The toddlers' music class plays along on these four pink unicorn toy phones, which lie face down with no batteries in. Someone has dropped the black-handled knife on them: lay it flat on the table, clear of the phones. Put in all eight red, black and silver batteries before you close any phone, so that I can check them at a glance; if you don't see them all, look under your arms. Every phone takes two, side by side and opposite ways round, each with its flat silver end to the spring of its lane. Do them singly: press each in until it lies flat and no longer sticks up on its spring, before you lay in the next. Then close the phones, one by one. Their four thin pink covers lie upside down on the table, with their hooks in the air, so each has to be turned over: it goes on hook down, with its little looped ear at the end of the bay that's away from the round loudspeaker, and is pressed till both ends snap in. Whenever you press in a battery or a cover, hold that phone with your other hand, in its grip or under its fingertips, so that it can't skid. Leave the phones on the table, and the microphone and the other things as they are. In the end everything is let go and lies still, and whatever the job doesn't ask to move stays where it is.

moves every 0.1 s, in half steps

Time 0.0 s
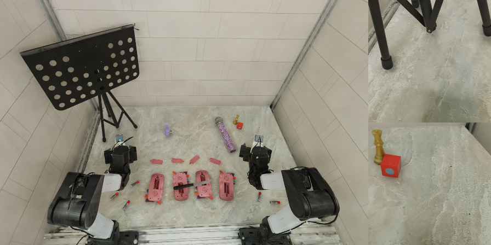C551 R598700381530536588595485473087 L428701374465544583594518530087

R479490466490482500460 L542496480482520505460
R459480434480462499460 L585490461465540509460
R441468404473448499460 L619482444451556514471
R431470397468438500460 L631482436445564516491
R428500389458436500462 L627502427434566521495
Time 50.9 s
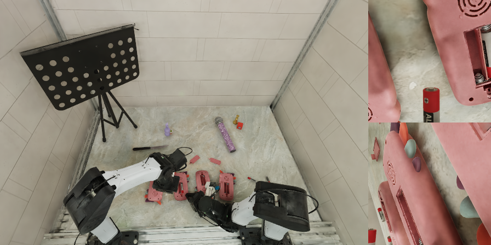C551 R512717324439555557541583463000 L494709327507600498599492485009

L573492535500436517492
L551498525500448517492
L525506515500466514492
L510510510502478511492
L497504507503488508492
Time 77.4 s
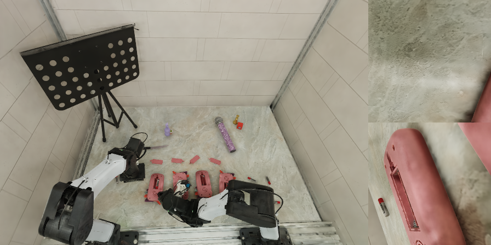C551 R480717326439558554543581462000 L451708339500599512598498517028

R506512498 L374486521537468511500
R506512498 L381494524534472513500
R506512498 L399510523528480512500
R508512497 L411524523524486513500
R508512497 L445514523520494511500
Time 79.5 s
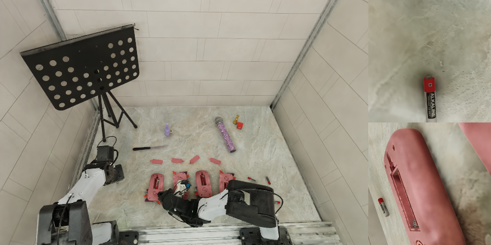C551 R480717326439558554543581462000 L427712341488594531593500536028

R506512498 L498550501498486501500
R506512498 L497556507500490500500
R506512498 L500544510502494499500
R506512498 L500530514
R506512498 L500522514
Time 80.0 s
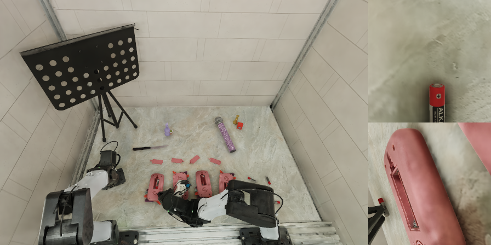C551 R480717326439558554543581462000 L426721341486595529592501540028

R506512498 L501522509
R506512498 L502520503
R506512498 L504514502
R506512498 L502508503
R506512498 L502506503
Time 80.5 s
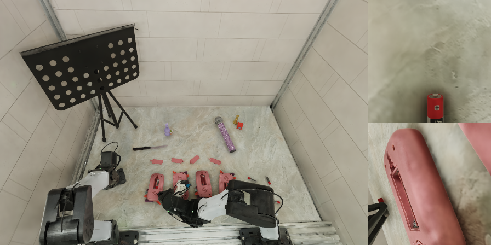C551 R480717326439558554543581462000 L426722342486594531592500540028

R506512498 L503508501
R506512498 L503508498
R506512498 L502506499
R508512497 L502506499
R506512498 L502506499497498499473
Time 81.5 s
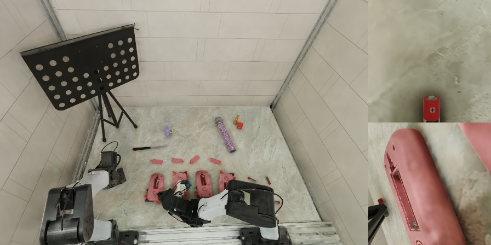C551 R480717326439558554543581462000 L425723342485594531591501542009

R506512498 L507474495
R508512497 L508442494
R506512498 L529424492492510496492
R506512498 L547416497493516493492
R506512498 L577436485483524490492
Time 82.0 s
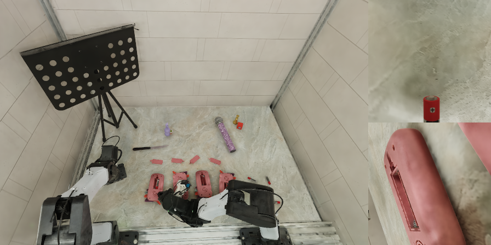C551 R480717326439558554543581462000 L430712344488594530593500537009

R506512498 L594456471473530489492
R508512497 L613472463466536489492
R506512498 L622480462463538489492
R506512498 L625488460461536493492
R506512498 L625488460462534495492
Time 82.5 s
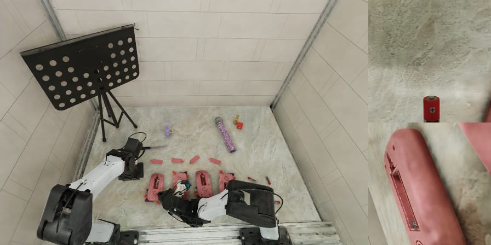C551 R480717326439558554543581462000 L451708341498599516599500512009

R506512498 L611490464467528498492
R506512498 L598490466472522498492
R506512498 L573498469478512500492
R506512498 L557502473481506501492
R508512497 L532508480488500501492
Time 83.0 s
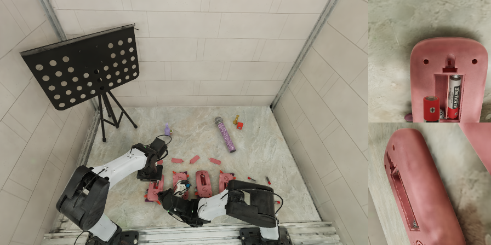C551 R480717326439558554543581462000 L472710337500600501600500494009

R508512497 L517512486491498501492
R506512498 L506504491
R506512498 L502502492
R506512498 L502498492
R506512498 L502496492
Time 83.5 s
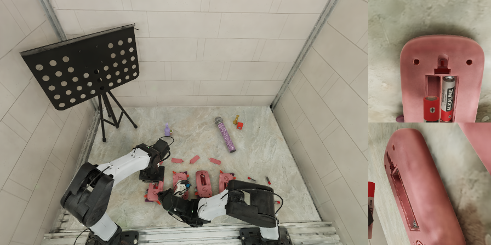C551 R480717326439558554543581462000 L473711337499600500600501496009

R506512498 L502496492
R506512498 L502496492
R508512497 L502496492
R506512498 L501496494
R506512498 L501496497
R506512498
R506512498
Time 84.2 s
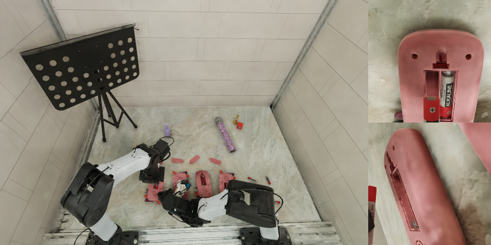C551 R480717326439558554543581462000 L474711336499600498600501495009

R506512498
R506512498
R506512498
R506512498
R508512497 L499516496
R506512498 L500534493498500497492
R506512498 L499532491
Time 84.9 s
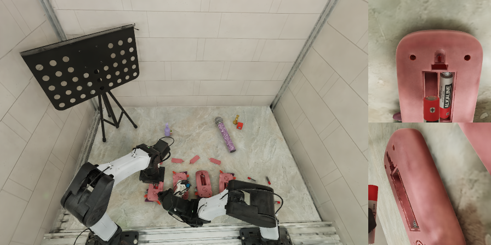C551 R480717326439558554543581462000 L474712335500600498600500495009

R506512498 L499528491
R506512498 L499514498
R508512497 L500510500
R506512498 L496520498
R508512497 L495528496
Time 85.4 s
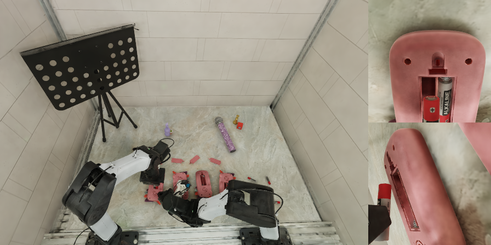C551 R480717326439558554543581462000 L474714335501600497600499495009

R506512498 L495526496
R506512498 L499518498
R508512497 L500508500
R506512498 L497506499
R506512498 L496506498
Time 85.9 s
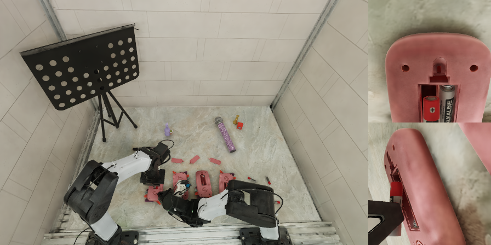C551 R480717326439558554543581462000 L474716335501600497600499495009

R508512497 L496506498
R506512498 L498506497
R506512498 L498504497
R506512498 L499504498
R508512497
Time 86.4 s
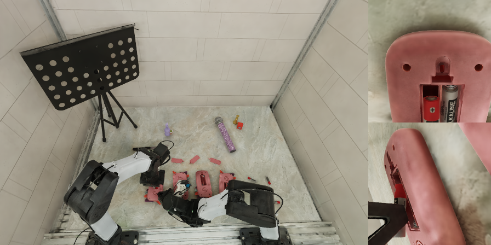C551 R480717326439558554543581462000 L474717334500600497600499495009

R506512498
R506512498
R506512498 L500500517508500502492
R506512498 L500500532517500503492
R506512498 L500498532517500503492
R506512498 L500498524513500501492
R506512498 L497498514508500502492
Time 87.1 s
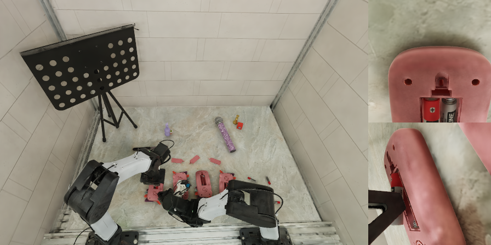C551 R480717326439558554543582462000 L474717337500600501600500495009

R506512498 L499498513507500503492
R508512497 L499498513507500503514
R506512498 L499496513507500503509
R506512498 L499496513507500503507
R506512498 L499498506
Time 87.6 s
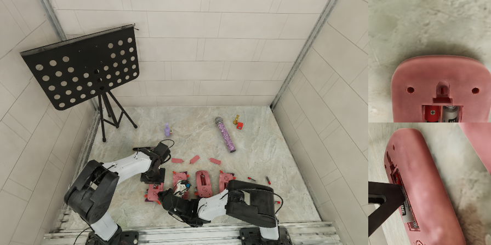C551 R480717326439558554543582462000 L474717338499600504600501495018

R506512498
R506512498
R508512497
R508512497 L500478493492500498500
R506512498 L500458486486500497500
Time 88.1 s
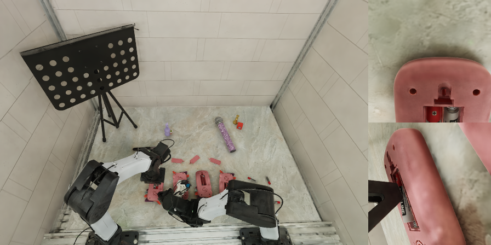C551 R480717326439558554543582462000 L474716339499600504600502495018

R506512498 L503458476486500497500
R506512498 L504470463489500498500
R506512498 L499482464491500497482
R508512497 L501486473493500497482
R508512497 L500492478495498496500
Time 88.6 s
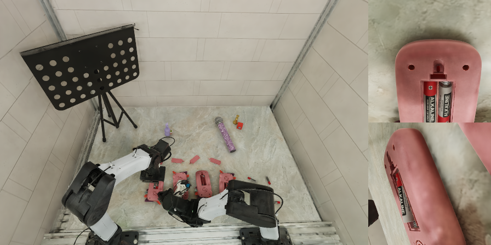C551 R480717326439558554543582462000 L474712337499600501600501495000

R506512498 L499496481
R508512497 L500496483
R506512498 L501494484
R506512498 L501508487
R508512497 L502524492
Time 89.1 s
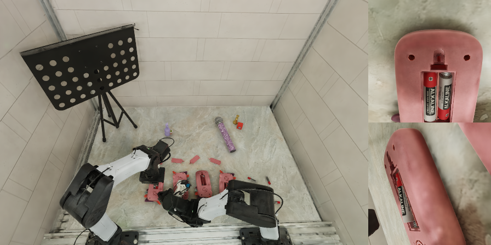C551 R480717326439558554543582462000 L474712335500600499600500495000

R506512498 L501526494
R508512497 L505518504
R508512497 L507510507
R508512497 L506510505
R506512498 L505514504
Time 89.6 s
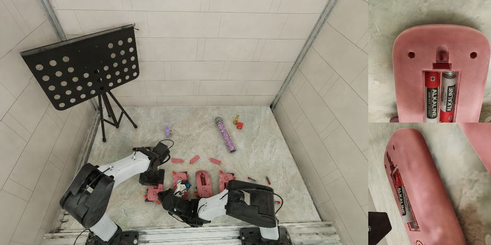C551 R480717326439558554543582462000 L474714334500600499600500496000

R508512497 L502520503
R506512498 L501526502
R508512497 L500528500
R506512498 L501522502
R506512498 L502514503
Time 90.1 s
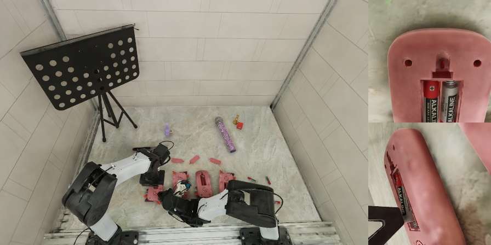C551 R480717326439558554543582462000 L474716334500600499600500496000

R506512498 L500518500497500502500
R508512497 L497524495495500503500
R508512497 L493530490492500506500
R508512497 L491534487492502506500
R508512497 L490542482490502507500
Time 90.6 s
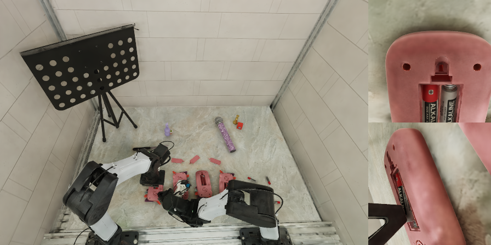C551 R480717326439558554543582462000 L474717334500600499600500496000

R508512497 L487548477488502508500
R506512498 L488546479488502508500
R506512498 L489534484490500507500
R508512497 L488534482488500508500
R508512497 L488534482488500508500
R508512497 L488534482488500508500
R506512498 L488534482488500508500
R508512497 L488534482488500508500
R508512497 L488534482488500508500
R508512497 L493496490495500503500
R508512497 L500458500500500500500
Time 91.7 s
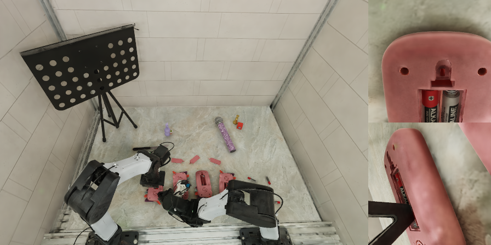C551 R480717326439558554543582462000 L474718334500600498600500495000

R504504499499500498500 L501442502
R500498500500500500500 L502428503
R489476502501500509500 L502434503
R479454505504500519500 L498448497
R488434504504500512500 L495464493
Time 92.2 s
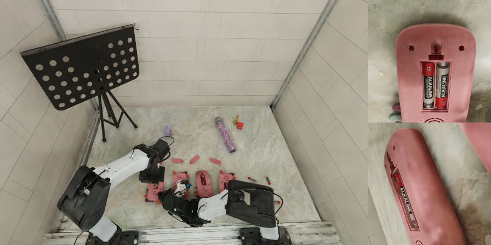C551 R480717326439558554543581462000 L474708335501600499600499496000

R498418501501500504500 L497470495
R522408500504496495500 L499476498
R536398499508494490500 L501480502
R559400501514488488528 L517484503509496496500
R580416503516484481528 L529484504515494494500
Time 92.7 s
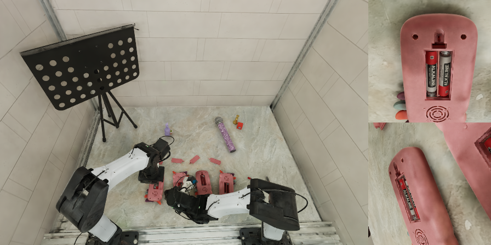C551 R491711325448568552557573463018 L474706333500600498600500496000

R604436503519480475518 L556482503528488488500
R612444503521476471500 L570484503537480484500
R618448501520474469500 L594486506546466471500
R616448503520472469500 L616482513554454458500
R616452503517474469500 L632476518553442439500
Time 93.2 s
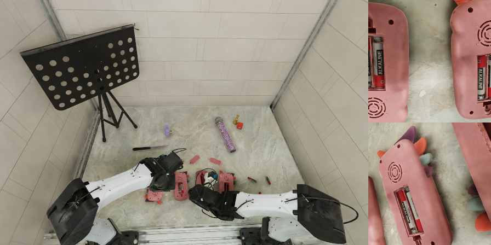C551 R517709324461577550578557474027 L488705329510598516599490502000

R619458503516474467500 L644470525550434424500
R620462502513476466500 L648464531540428409500
R625466501511478466500 L653458535532426398500
R625470501506484467500 L643460535522430398500
R628474502503488466500 L632468533514436400500
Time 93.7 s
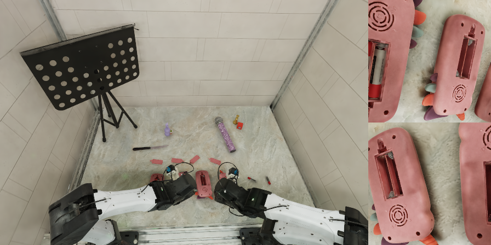C551 R549707324481586547594531483027 L515705326543579545576442530000

R629476501499496467500 L606484534509448414500
R631478500494500467500 L586494530505458426500
R631480500491510470500 L559506530507470447500
R629480501489516474500 L540516526508480463500
R615484505492522481500 L526506523509488474500
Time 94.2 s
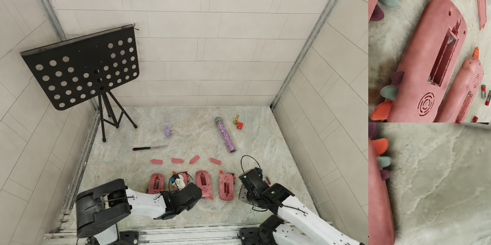C551 R580709321509594533594503466027 L526712327554565554549424543000

R604486513494522487500 L518492519509492482500
R579500523503514493500 L517478517509494484500
R565516531508508497500 L513480515509494489500
R532510536516496499500 L507488514507496493500
R510492546522490500500 L506490513505496494500
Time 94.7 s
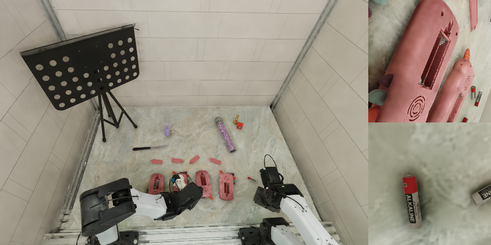C551 R597715316519597516587491451027 L528711329557561556543421542000

R495472559532488500500 L504494509505498497500
R495470559532492500500 L502498506
R495470557532496500500 L501500504
R496470554529498500500
R499472547526500499500
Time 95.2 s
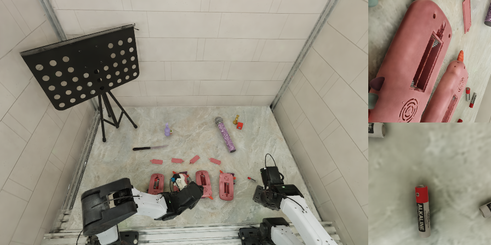C551 R596714319517596522589494455027 L528710330557558558541419541000

R499478537519500499500
R500480529514500500500
R501486519509500499500
R501492509
hold
